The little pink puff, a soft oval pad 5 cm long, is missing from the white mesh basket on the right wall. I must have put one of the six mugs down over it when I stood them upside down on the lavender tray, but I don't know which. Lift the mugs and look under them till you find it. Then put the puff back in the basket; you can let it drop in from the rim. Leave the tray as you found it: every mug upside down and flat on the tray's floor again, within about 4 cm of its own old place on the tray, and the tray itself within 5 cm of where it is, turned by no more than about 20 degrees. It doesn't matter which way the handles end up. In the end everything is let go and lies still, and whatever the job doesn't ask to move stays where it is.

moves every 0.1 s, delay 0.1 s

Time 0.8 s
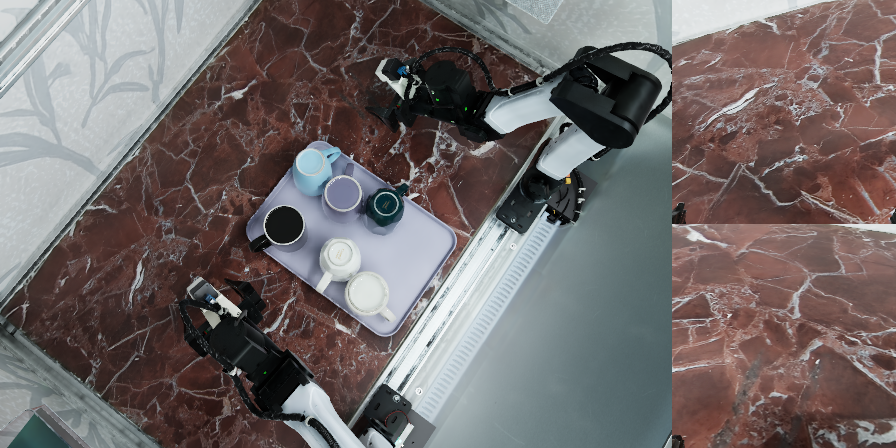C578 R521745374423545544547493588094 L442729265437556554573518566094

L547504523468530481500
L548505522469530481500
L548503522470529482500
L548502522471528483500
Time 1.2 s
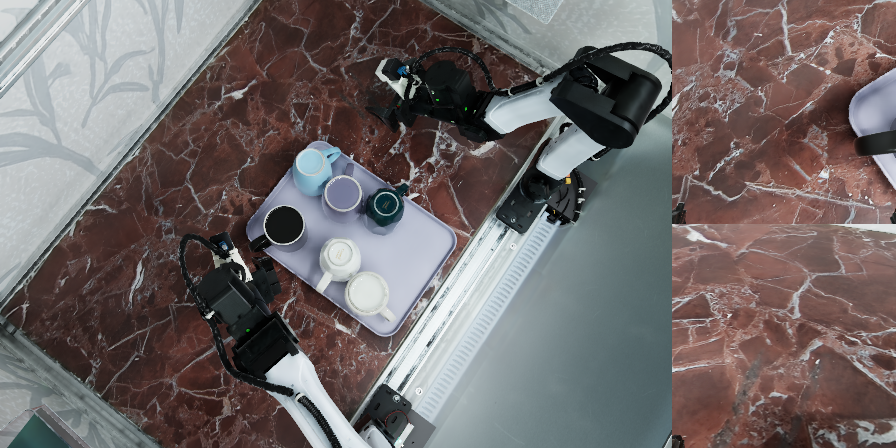C578 R521745374423545544547493588094 L452726276463578551591519537094

L548502522471528484500
L549503521471528484500
L548503520471527484500
L546505517473525485500
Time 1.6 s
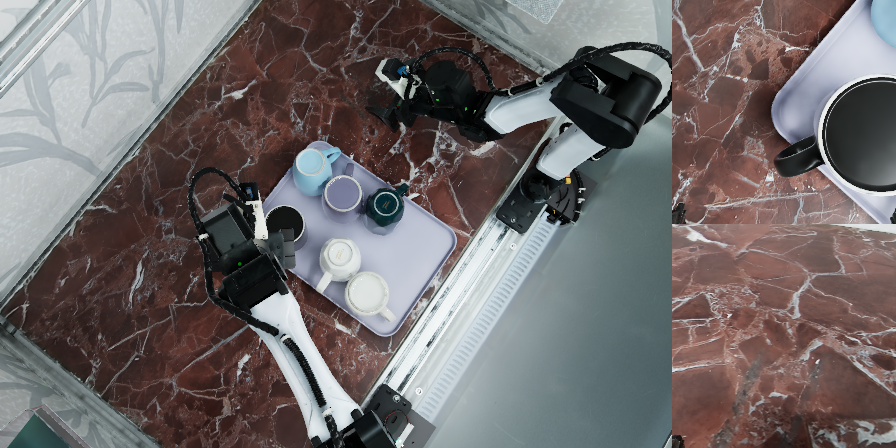C578 R521745374423545544547493588094 L463723290487592538599512506094

L544505514475523485500
L531504508481516490500
L519501506488511495500
L511501496492506497500
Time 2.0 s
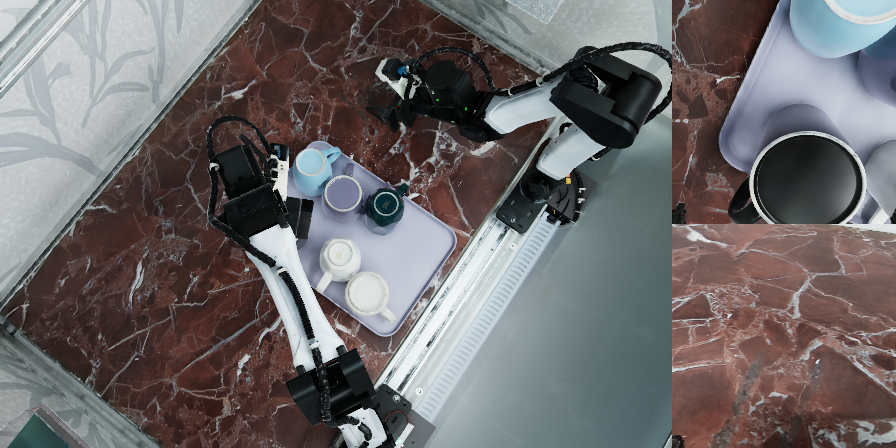C578 R521745374423545544547493588094 L472724301501597523599502484094

L507499493494504498500
L505500492495503498500
L504501494496502498500
L503502495496502498500
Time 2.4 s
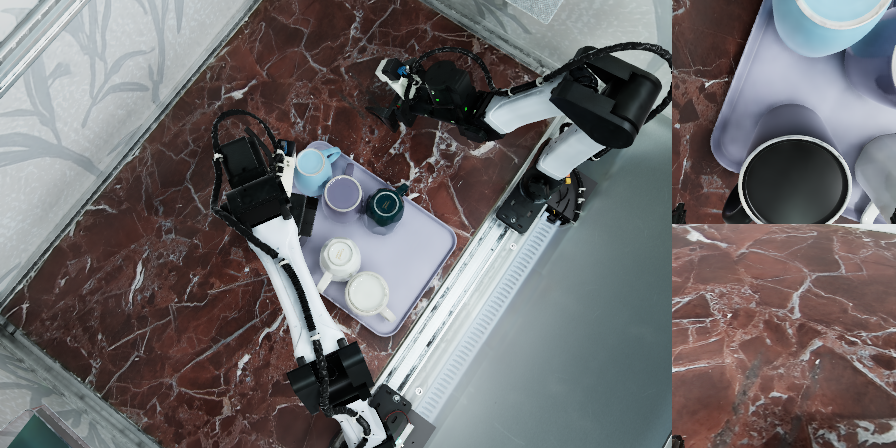C578 R521745374423545544547493588094 L474723301503598520598501480094

L503503495496501498500
L503502496497501499500
L503501497
L502500498
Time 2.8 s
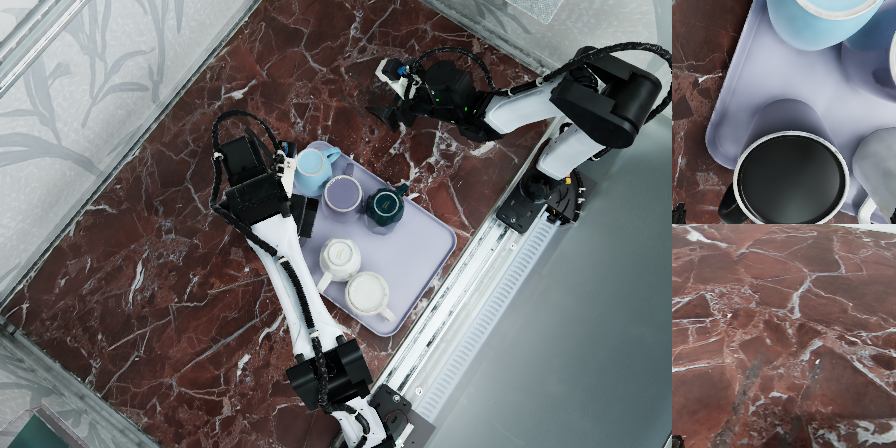C578 R521745374423545544547493588094 L474724300504598517598499480094

hold
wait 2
L497505501502500501500
L495511502504500502500
L495521500504500502500
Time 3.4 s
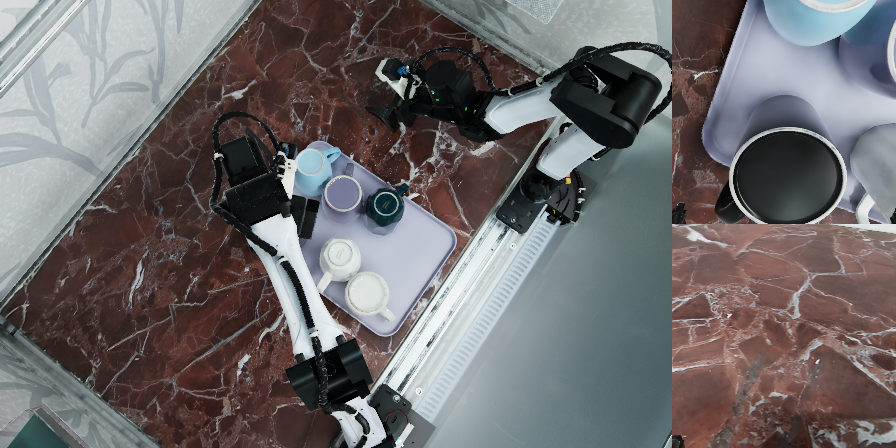C578 R521745374423545544547493588094 L475725299505599515598498479094

L494523502507500503500
L493520505509500504500
L491518508510500504500
L494516506507500503500
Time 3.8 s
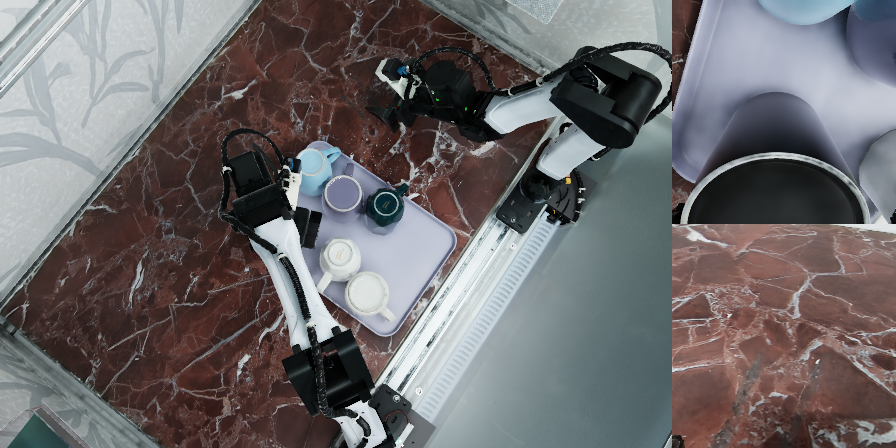C578 R521745374423545544547493588094 L476738297506599512598497478094

L497516501503499501500
L498507500503499501500
L498501501503499501500
L497497501503499501500
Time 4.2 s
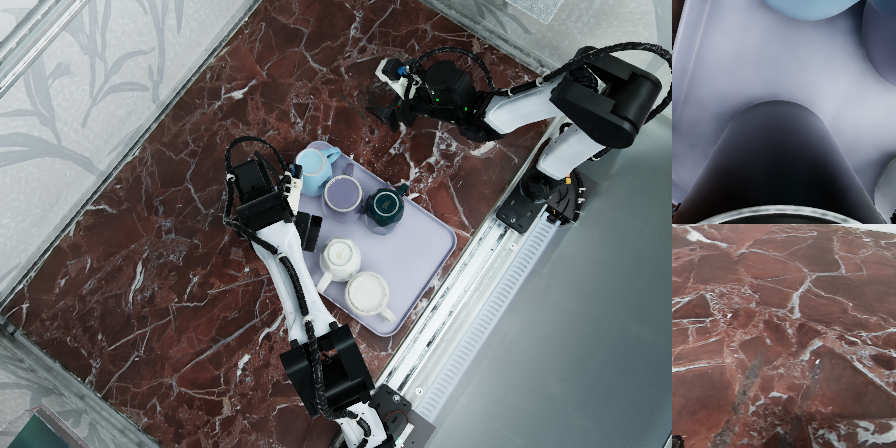C578 R521745374423545544547493588094 L475744296506599513598497478094

L497495502503499501500
L498496501503499501500
L498496501503499501500
L498496500
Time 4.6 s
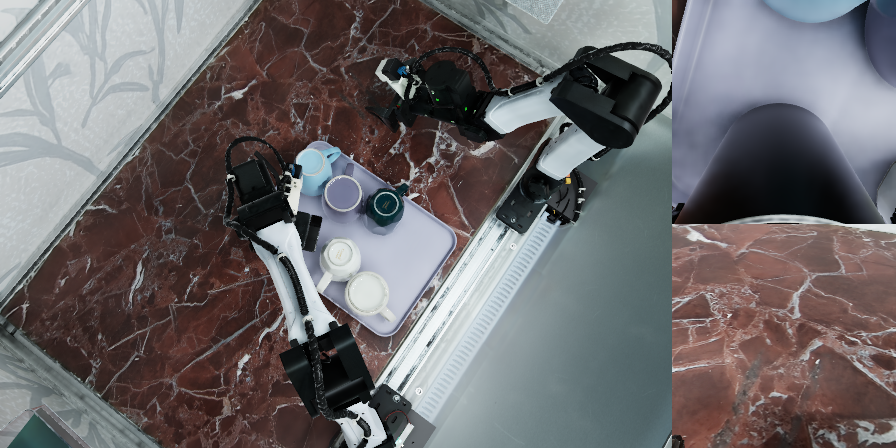C578 R521745374423545544547493588094 L475744297506599514598497478094

L498494500
L498493501
L499494501
hold
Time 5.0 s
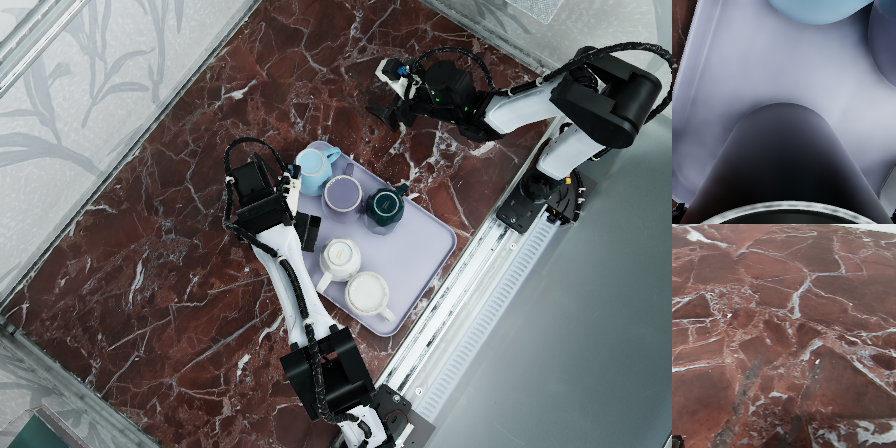C578 R521745374423545544547493588094 L475743297505599516598499479094

hold
hold
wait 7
L500501500499500500471
L500501500499500500471
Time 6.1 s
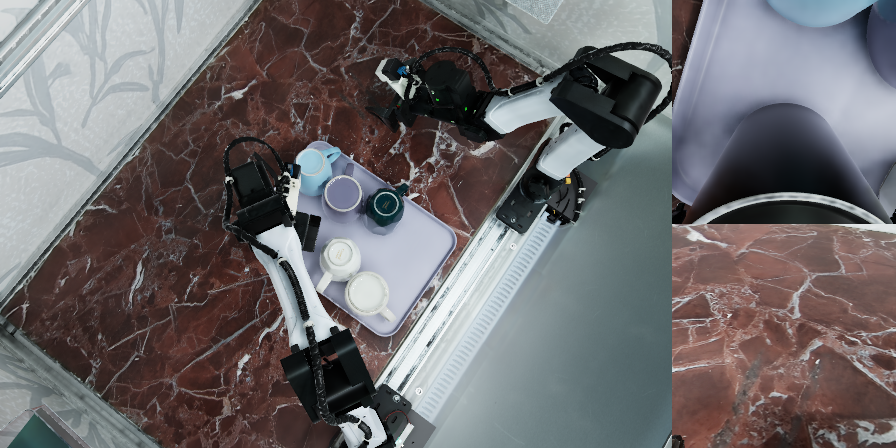C578 R521745374423545544547493588094 L475743297505599517598499479087

L500501500500500500484
L500500501500500500485
L500493499500500500485
L500486496499500500485
L500471486496500500490
L500457478494500500490
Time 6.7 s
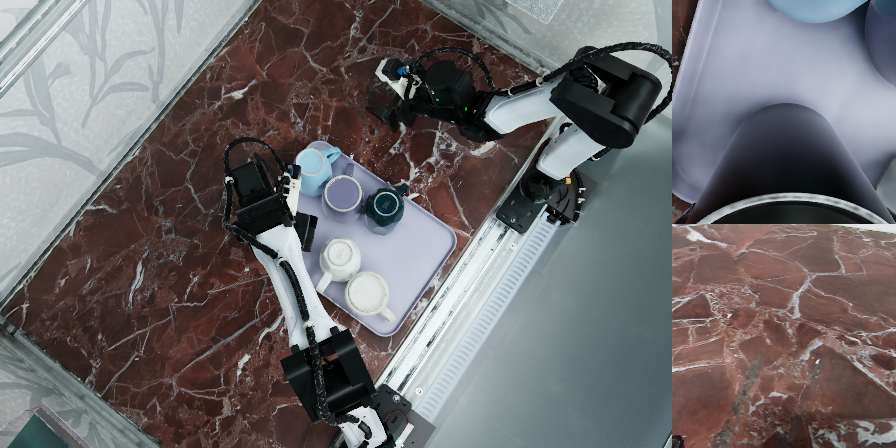C578 R521745374423545544547493588094 L475742296505599515598498479080

L497449471494500502490
L495446464494500503490
L496456472497501503490
L497465483501501503490
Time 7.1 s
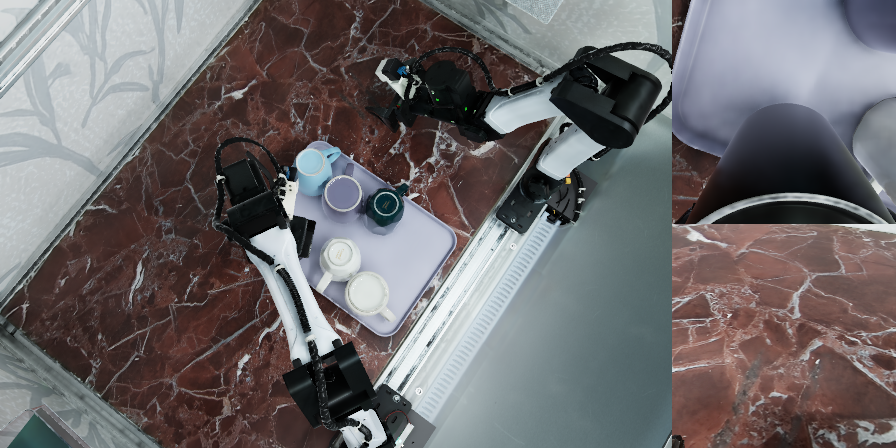C578 R521745374423545544547493588094 L475731290506599508598495481080

L498477493502502503490
L498484497502502503490
L498485498502502503490
L497486499503502503490
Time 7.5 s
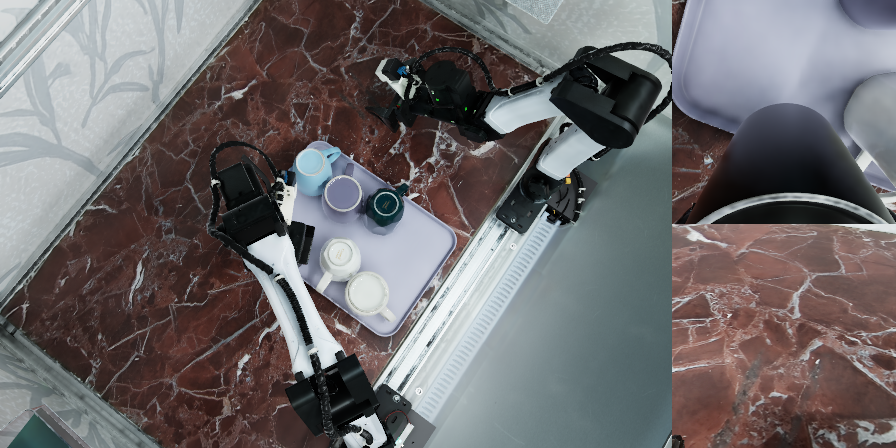C578 R521745374423545544547493588094 L475728287507600507598495481080

L497486500503502503490
L497486500503502503490
L497487500503501503490
L497489499503501503490
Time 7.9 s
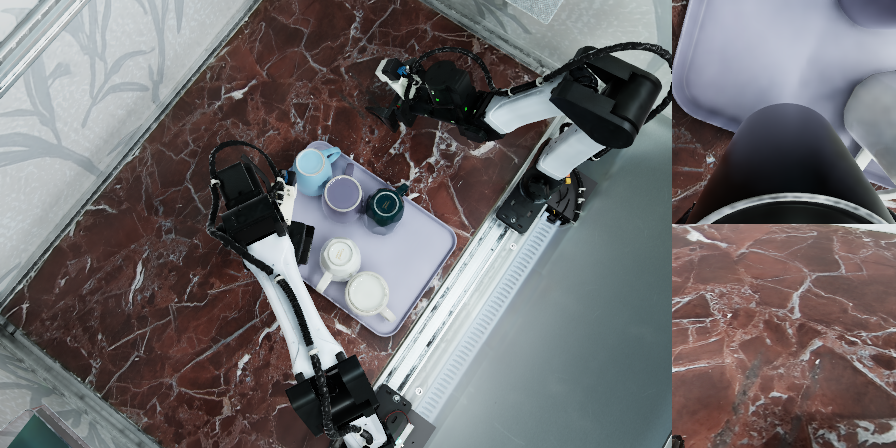C578 R521745374423545544547493588094 L474726287506600508598496480080

L498493499
L499498499
L499502500
L500504500
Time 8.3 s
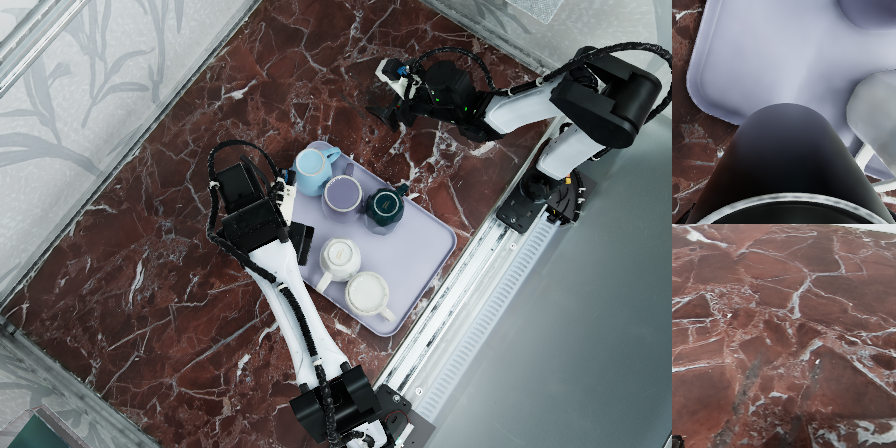C578 R521745374423545544547493588094 L474723287503599510598499479080

L500504500
L500503501
L500504501
L500503500
L500503500
L500503500
L500503500
L501503500
L501503500
L501503499
L501503499
L501503500
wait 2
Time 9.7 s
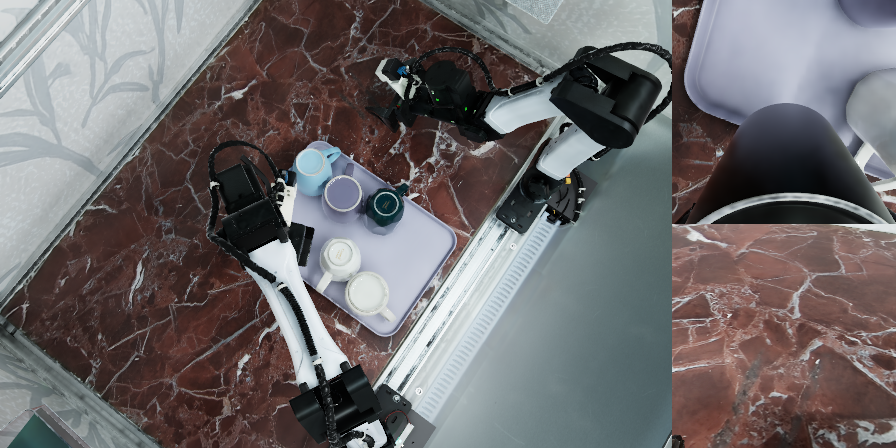C578 R521745374423545544547493588094 L474724286504599510598498479080

hold
L501503507500500499490
L502505513502500499490
L502513528505500499490
L503518542510500499490
L503528546511500499490
L505534545512500499490
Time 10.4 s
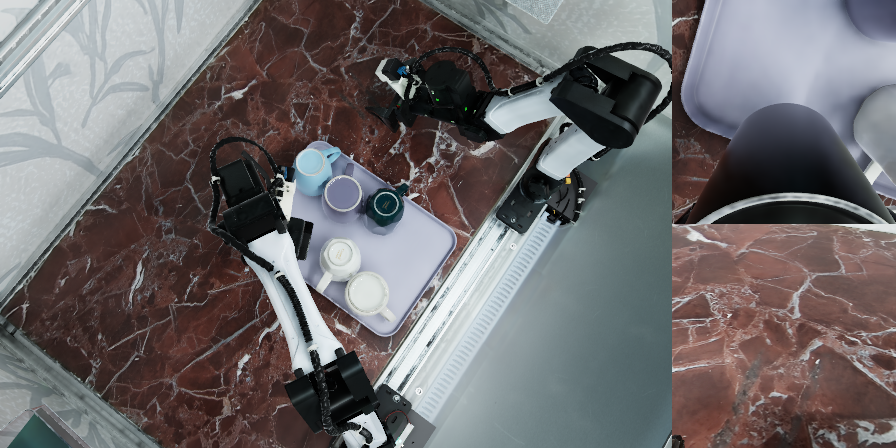C578 R521745374423545544547493588094 L474729291504599511598498480080

L504535531509500499490
L503534520506500499490
L501522510503500499490
L500513504501500500490
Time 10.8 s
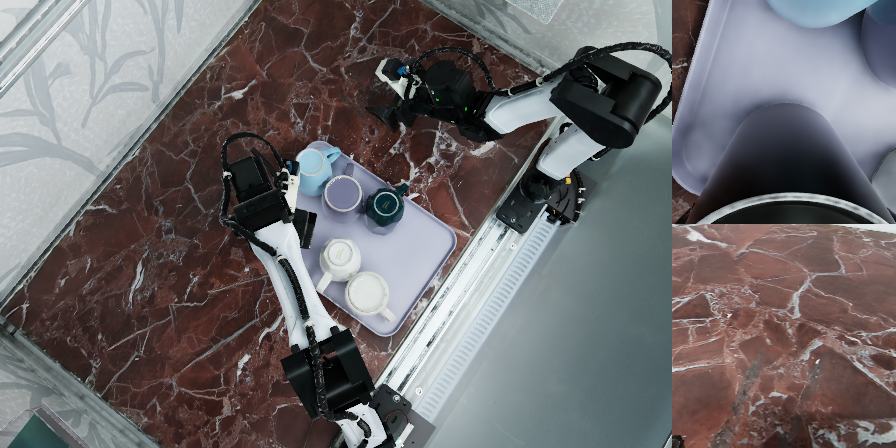C578 R521745374423545544547493588094 L474741297505599515598498479080

L501505503
L502503503
L502502503
L502502503
L502502503
L501502503
L501502503
L501502503
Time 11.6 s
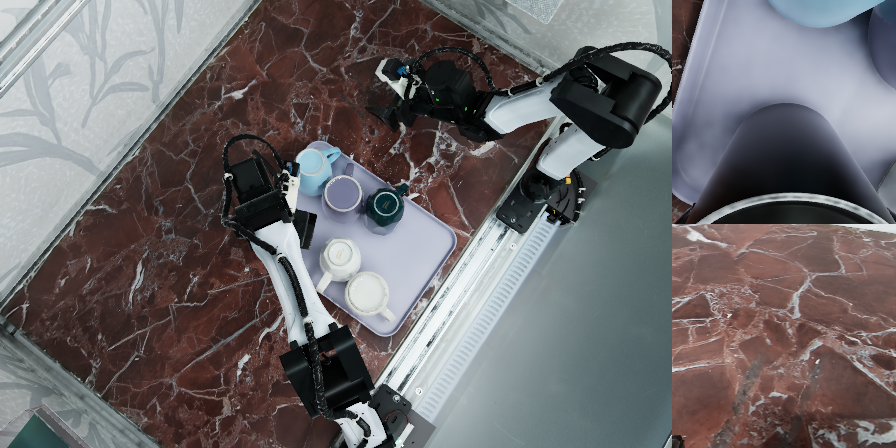C578 R521745374423545544547493588094 L474742297505599515598498479080

L501502502501500500514
L501502502501500500514
L501501501500500500511
L501498499
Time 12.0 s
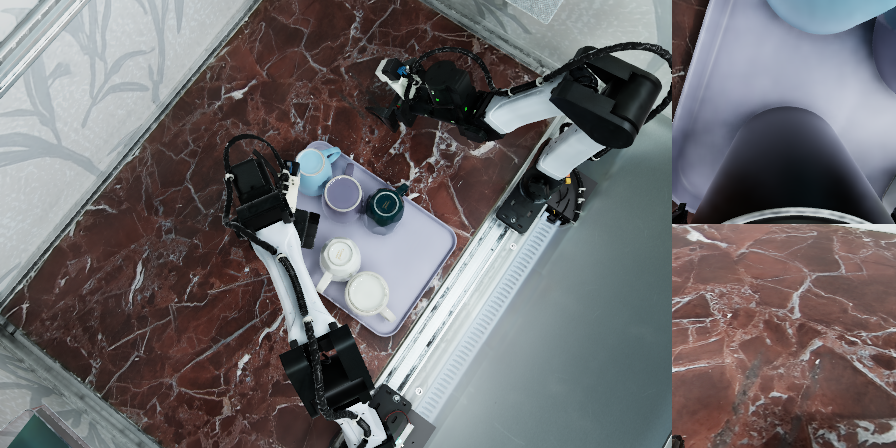C578 R521745374423545544547493588094 L474743298504599516598499479092

L502489496
L503481494498500499500
L504464491496500498500
L505449489494500497500
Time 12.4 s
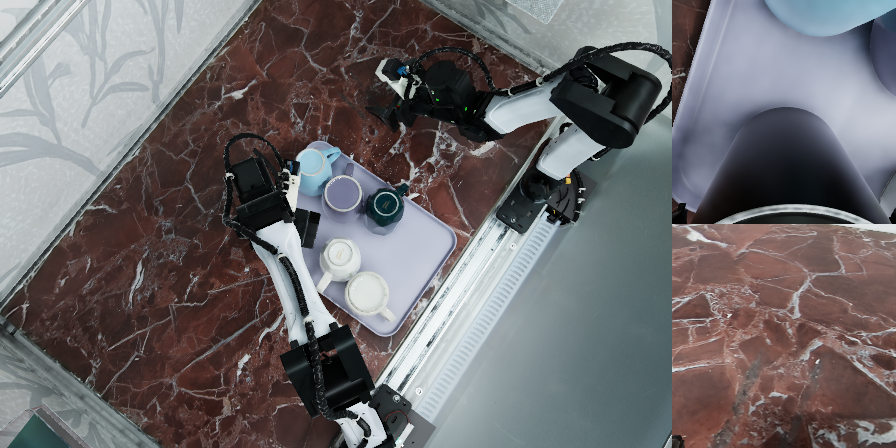C578 R521745374423545544547493588094 L474742299505599516598499479093

L515446483497496498500
L526455475498492499500
L543474465500486499500
L550479466505480501500
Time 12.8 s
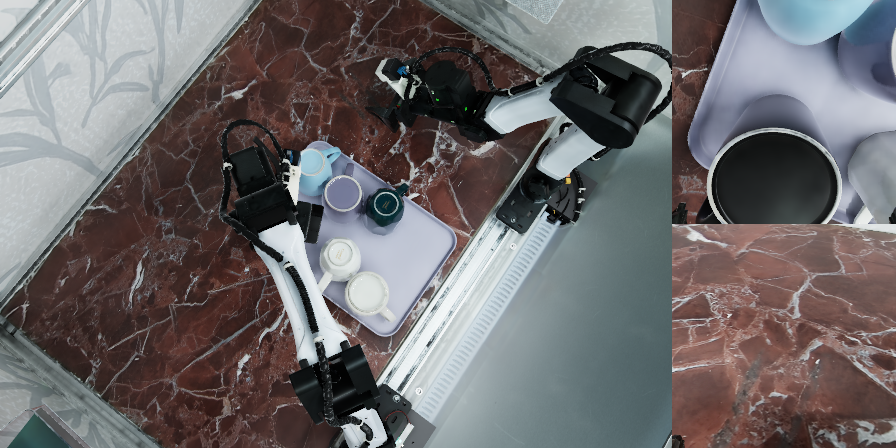C578 R521745374423545544547493588094 L479727297504598518599499483093

L549483469509478503500
L543485477511477503500
L530490484509481502500
L520494488505485500500
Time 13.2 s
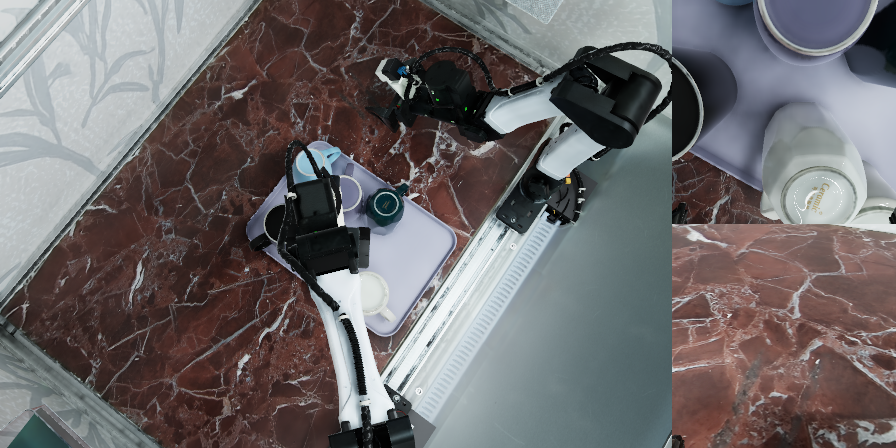C578 R521745374423545544547493588094 L498723285502598522600499498093

L507497495502490500500
L499498498501493501500
L495498499501495502500
L495498498501497502500
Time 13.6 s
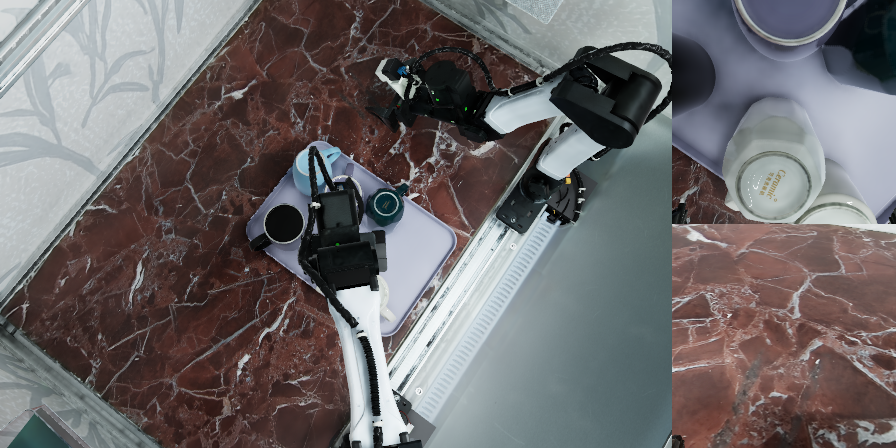C578 R521745374423545544547493588094 L503723284501597524600497506093

L495498498
L495497498
L496496498
L497497499
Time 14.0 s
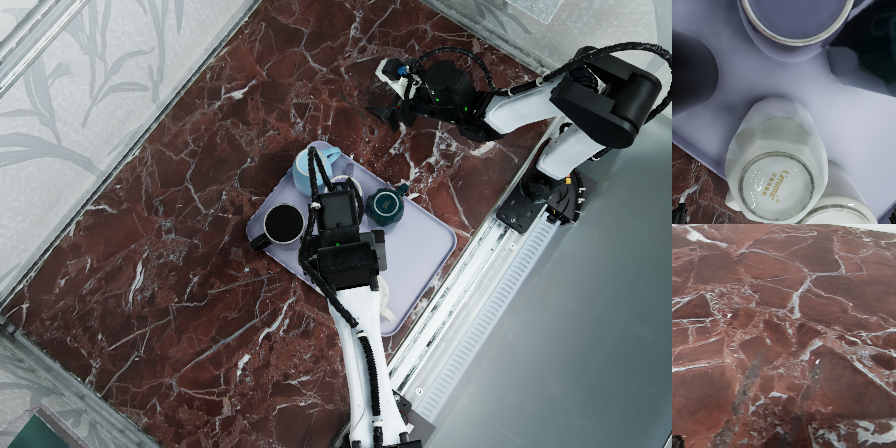C578 R521745374423545544547493588094 L503723284500597525600498508093

L498498499
hold
hold
hold
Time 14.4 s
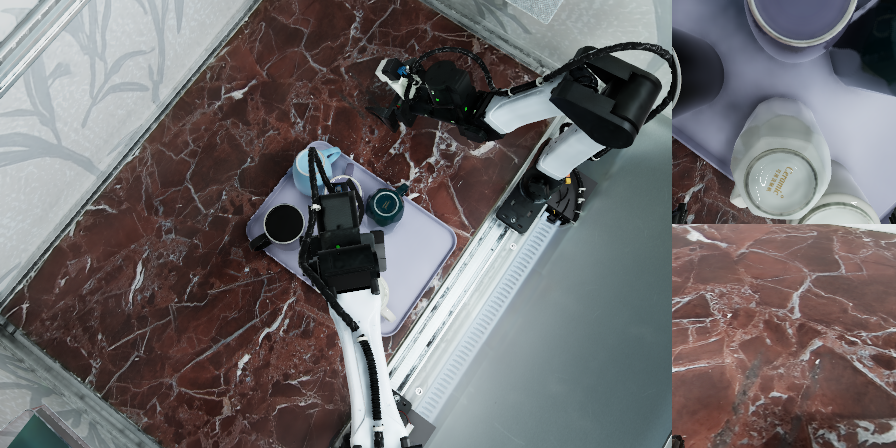C578 R521745374423545544547493588094 L502722283499597525600499508093

L498506501
L496512503502500500500
L495525506503500500500
L494534510505500500500
L496541512505501500500
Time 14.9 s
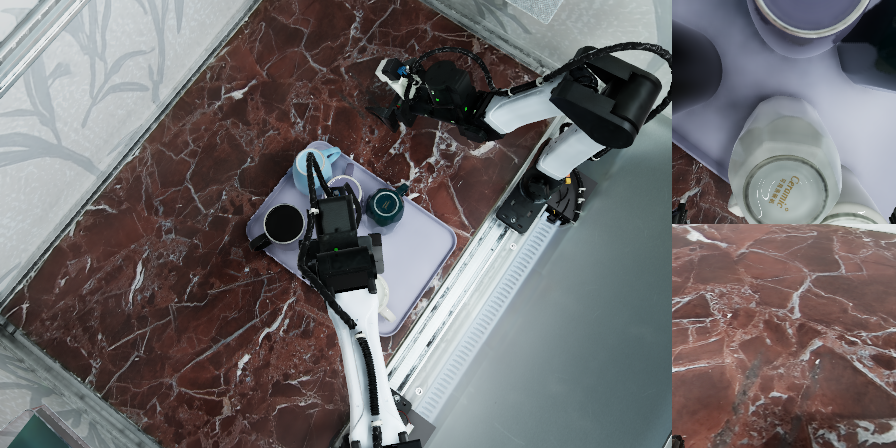C578 R521745374423545544547493588094 L502728282499597524600499509093

L497544513505501500500
L499535508503502500500
L501527503500502500500
L500515503
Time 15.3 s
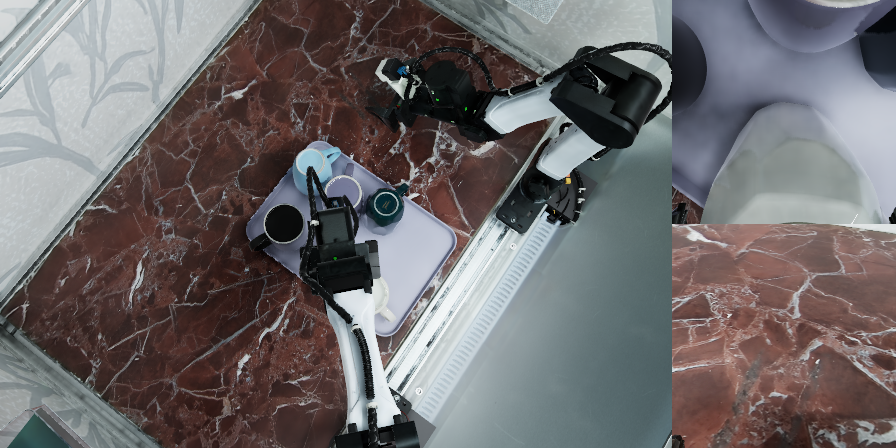C578 R521745374423545544547493588094 L501740282499597526600499510093

L500509504
L500507503
L500507502
L501508501
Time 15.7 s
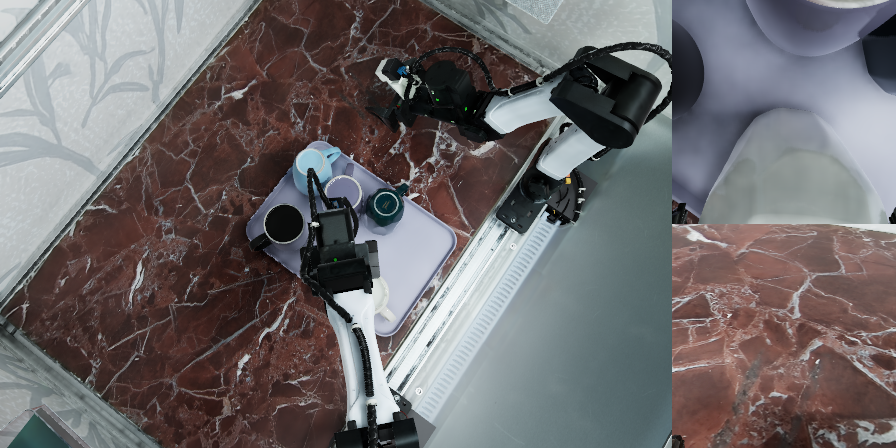C578 R521745374423545544547493588094 L501741283498596527600499509093

L501508501497501499500
L501507500
L501504500
hold
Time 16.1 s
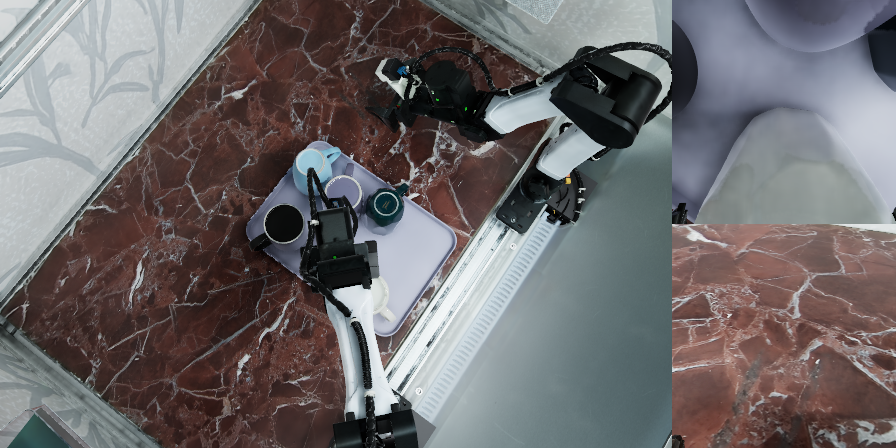C578 R521745374423545544547493588094 L501743283499597525600499509093

L500498501
L500498501
L500498501
L500498501
L500498501
L500498501
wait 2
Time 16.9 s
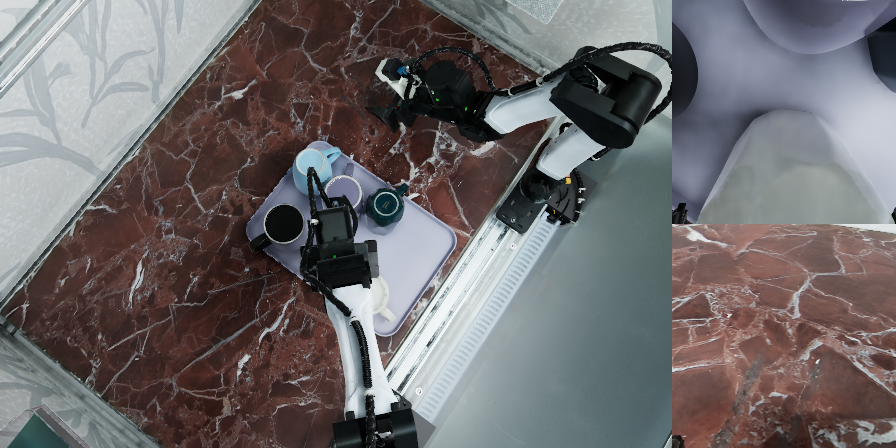C578 R521745374423545544547493588094 L501743283499597525600499508093

hold
hold
L500500500500500500465
L500500500500500500465
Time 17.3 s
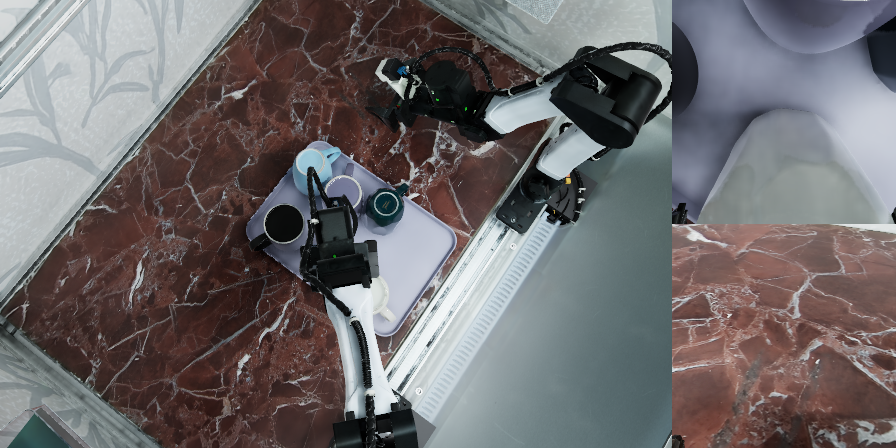C578 R521745374423545544547493588094 L501743283499597525600499508085

L500500500500500500481
L499500500500500501482
L499493499500500501482
L498486497500500501482
L497471493498500501490
L496456490497500501490
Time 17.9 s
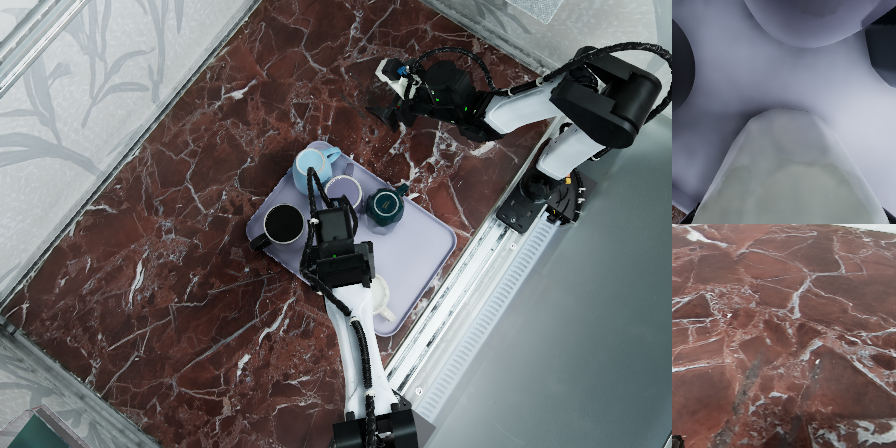C578 R521745374423545544547493588094 L501742282500597523600499509077

L492438485496501502490
L489428480495501504490
L488430474495501504490
L490437468495501504490
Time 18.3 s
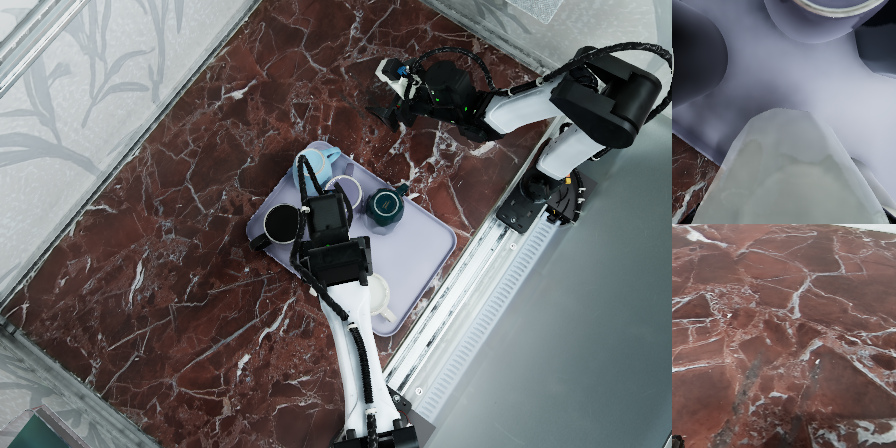C578 R521745374423545544547493588094 L498723281498598519600500509077

L495456474497501503490
L499470483500501501490
L501481491
L500485495503501501490
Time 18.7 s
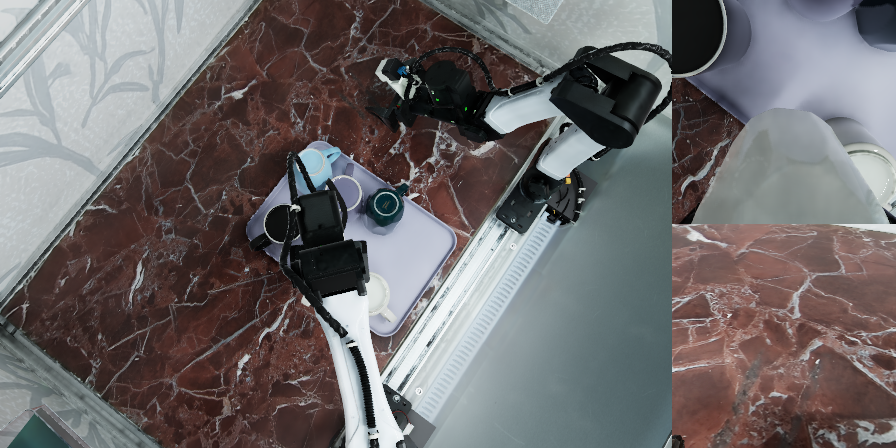C578 R521745374423545544547493588094 L497715276497599514600501509077

L500485498504501502490
L500485500505501502490
L500486501506501502490
L500487501505501502490
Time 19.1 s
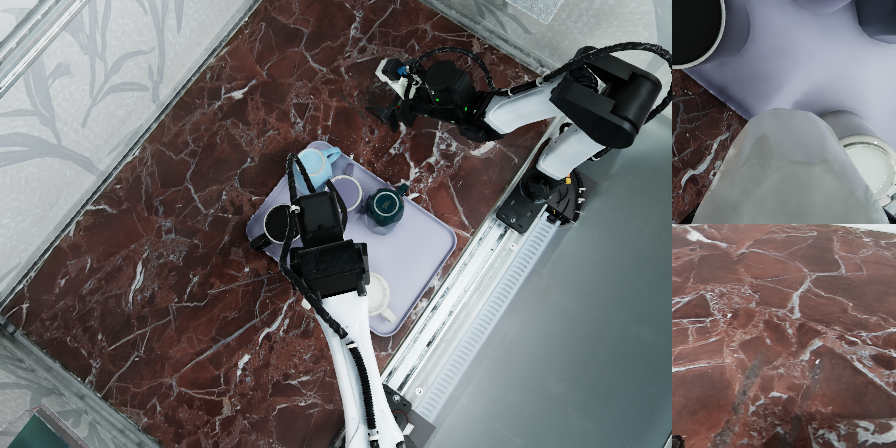C578 R521745374423545544547493588094 L497715275498599513600501509077

L500487501505501502490
L500489501504501501490
L500494500
hold
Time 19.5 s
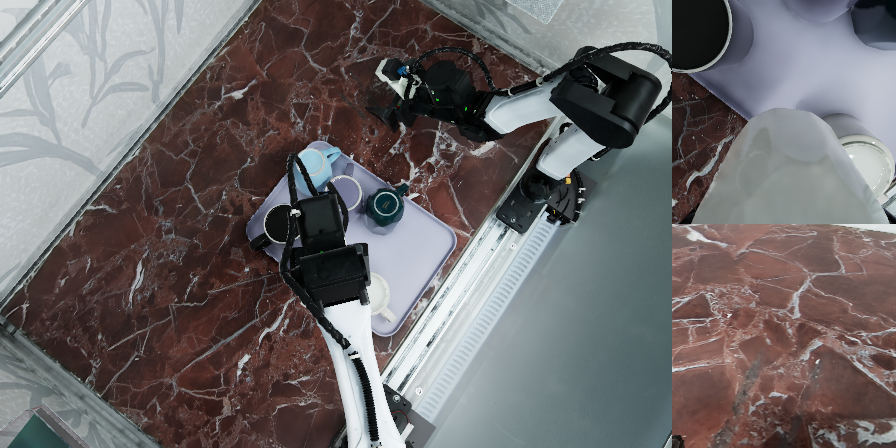C578 R521745374423545544547493588094 L497711275497598517600502508077

hold
L500502500
L500502500
L500502500
L500502500
hold
L500502500
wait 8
L500506505501500500490
L501511509502500499490
L502523519505500499490
L504532528508500498490
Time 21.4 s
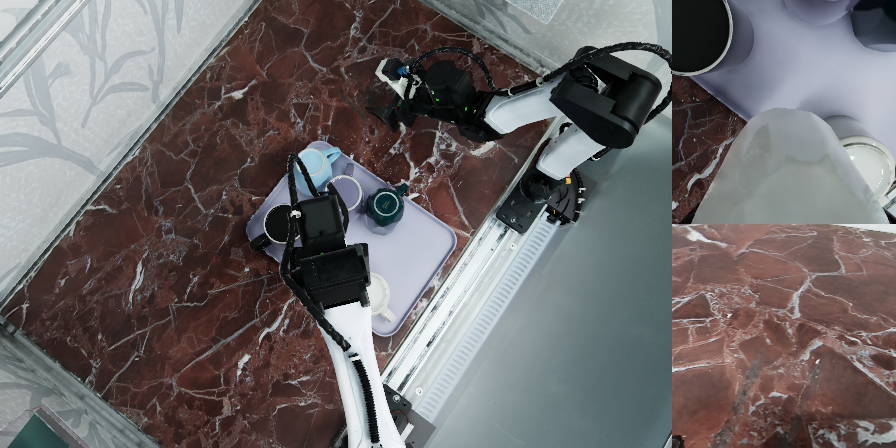C578 R521745374423545544547493588094 L497713275497598518600502507077

L506543532510499497490
L507549535511499497490
L508550531511499497490
L508548528510499497490
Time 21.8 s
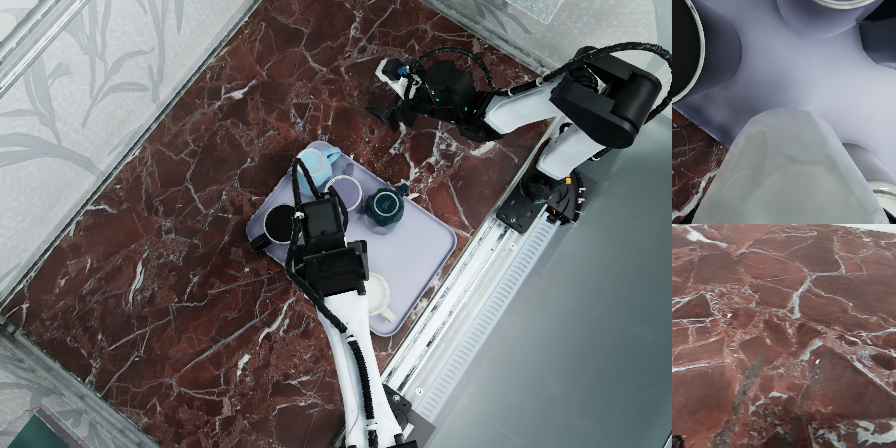C578 R521745374423545544547493588094 L498727279498598520600500508077

L506538522509499498490
L504531519508499498490
L502520512506499500490
L500514505503499500490
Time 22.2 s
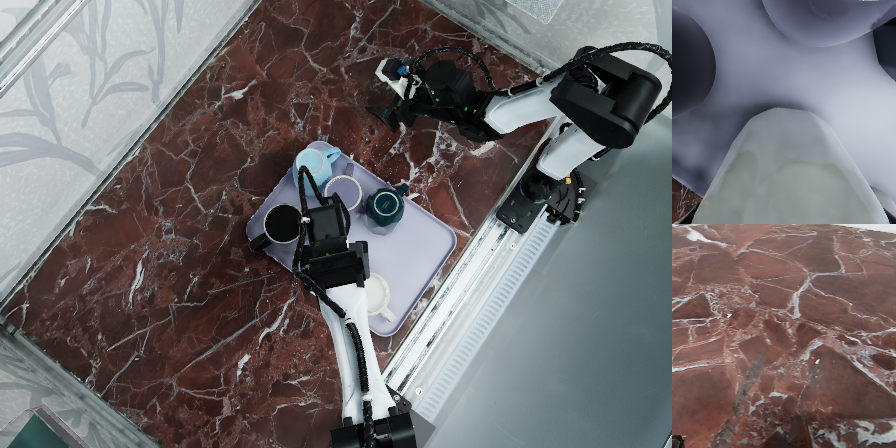C578 R521745374423545544547493588094 L499740282499597523600499508077

L500507504
L500504504
L501503504
L501503504
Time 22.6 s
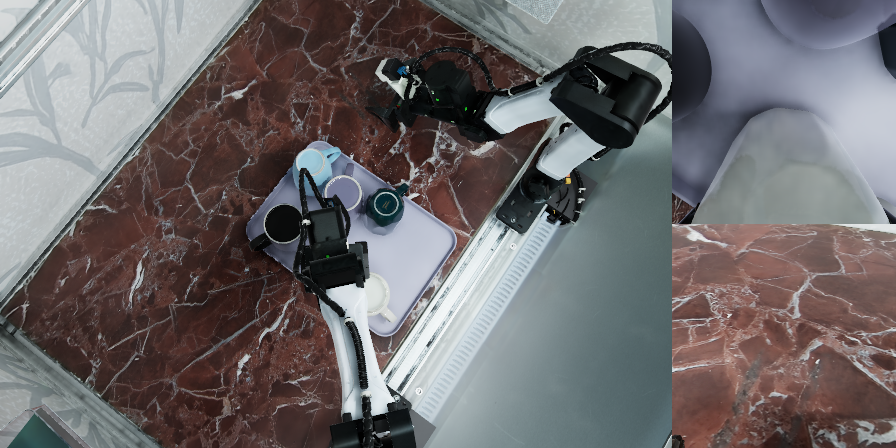C578 R521745374423545544547493588094 L499742282499597524600499508077

L501503503
L501503503
L500503503
L501502502
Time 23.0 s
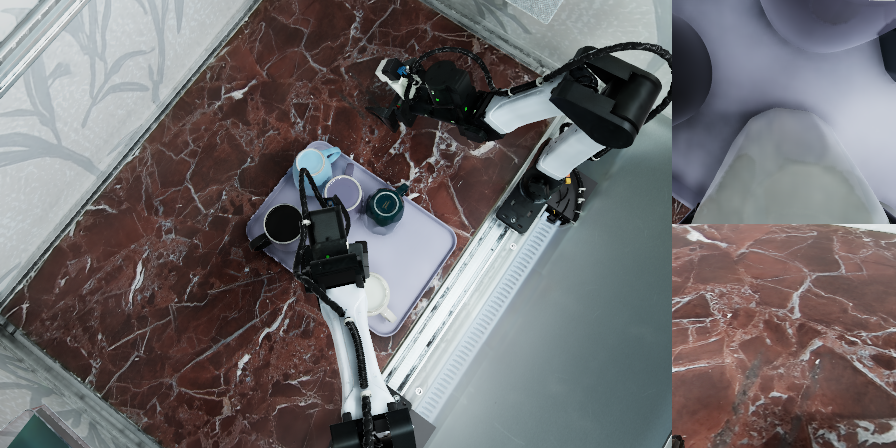C578 R521745374423545544547493588094 L499743283499597525600499508077

L501502501
hold
hold
hold
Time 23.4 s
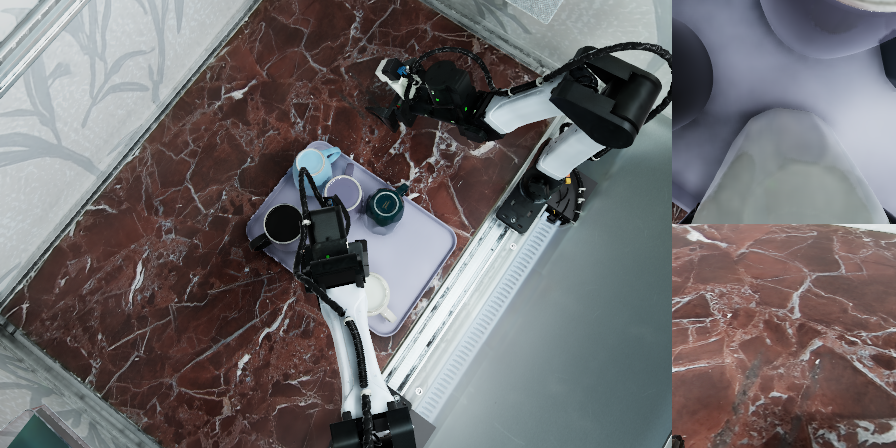C578 R521745374423545544547493588094 L499743283499597526600499509077

hold
L500501499499500500518
L500501499499500500518
L500500499499500500514
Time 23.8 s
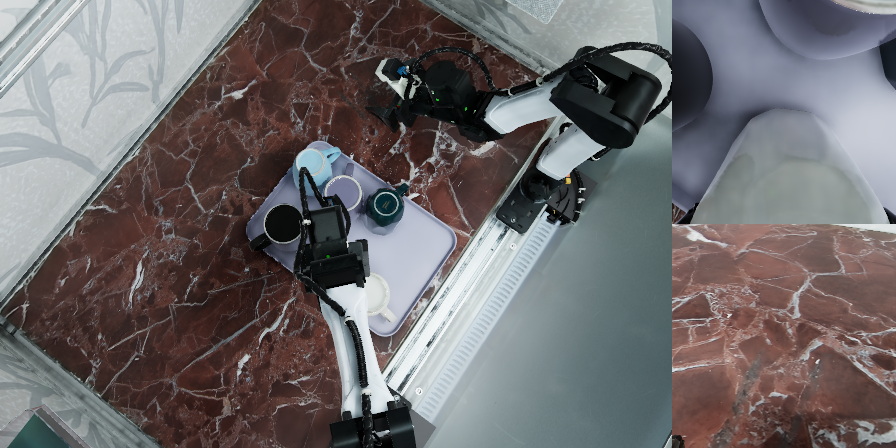C578 R521745374423545544547493588094 L499743284499597526600499509085

L501500498
L501493496
L501486495
L501469491496500500500
L502454489496500500500
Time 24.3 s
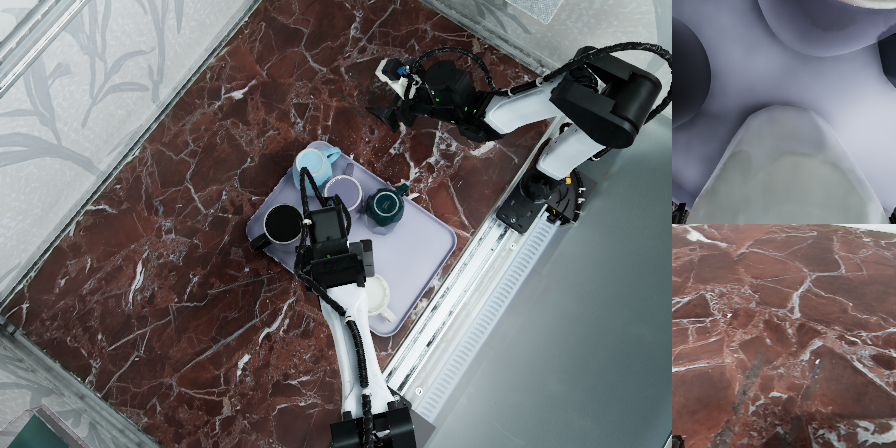C578 R521745374423545544547493588094 L499742283499597525600499509093

L504445487497499500500
L507446481497499500500
L517465465496498501500
L525484452496497502500
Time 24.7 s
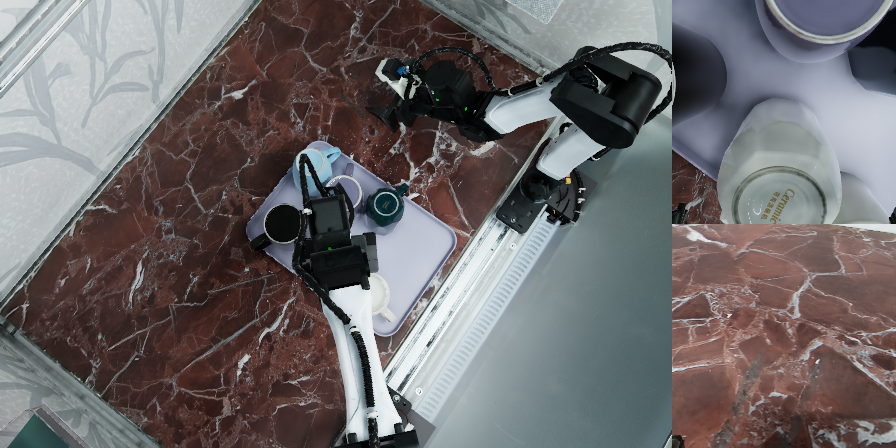C578 R521745374423545544547493588094 L500727283499597525600499509093

L531499445496496502500
L530506444496495502500
L522504464500495501500
L515501481502496500500
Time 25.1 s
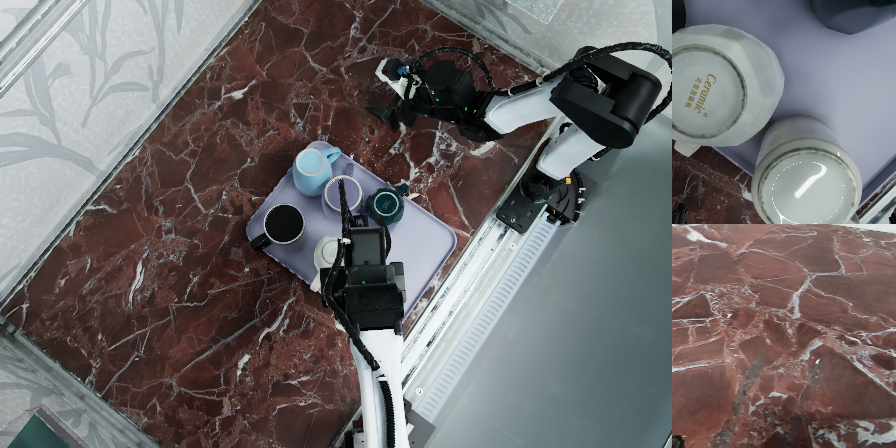C578 R521745374423545544547493588094 L512726269499597523600500508093

L505499493502497500500
L500499497502497500500
L498499498
L498499497
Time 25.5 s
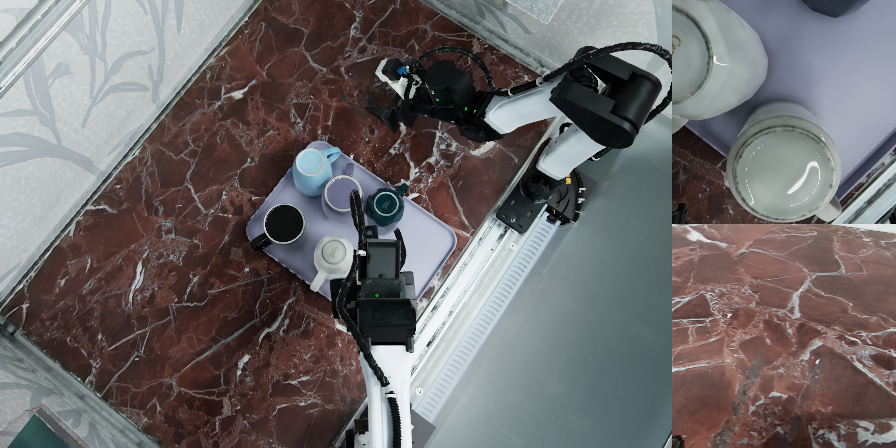C578 R521745374423545544547493588094 L515726266499597524599498510093

L498498497
L498498497
L498498497
L498498499
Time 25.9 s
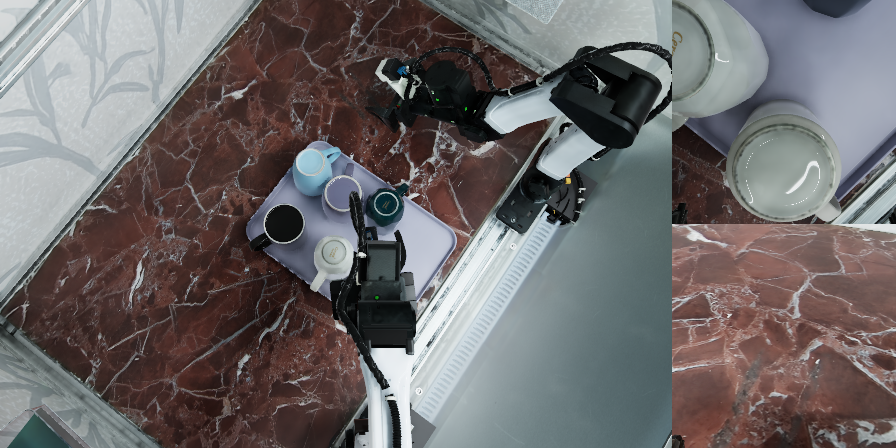C578 R521745374423545544547493588094 L515726266499597525599498511093

L498500499
hold
hold
hold
